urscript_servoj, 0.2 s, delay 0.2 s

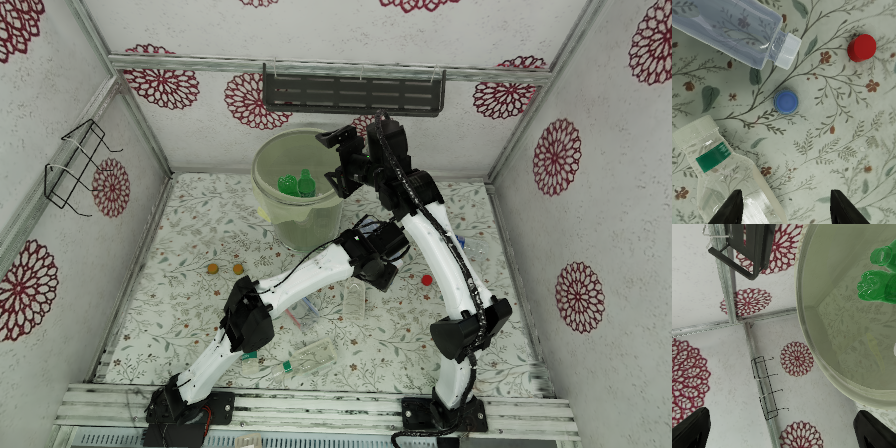R joints 27 111 128 -41 -20 88, 448 -5 409, 62 70 -36, -31 -21 -93, 90. L joints -56 137 132 -65 -1 -24, 307 -146 119, 22 -29 -93, -54 -83 13, 53. Camera -92 -26 956, 56 0 -83, 2 -100 2
servoj([0.4701, 1.9351, 2.2363, -0.7237, -0.3560, 1.5373]) # right
rq_move(11) # right
servoj([-0.9784, 2.3878, 2.3112, -1.1360, -0.0112, -0.4250]) # left
rq_move(111) # left

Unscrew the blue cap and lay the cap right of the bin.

servoj([0.4694, 1.9215, 2.2379, -0.7282, -0.3575, 1.5321]) # right
rq_move(10) # right
servoj([-0.9782, 2.3101, 2.3156, -1.0816, -0.0174, -0.4329]) # left
rq_move(108) # left
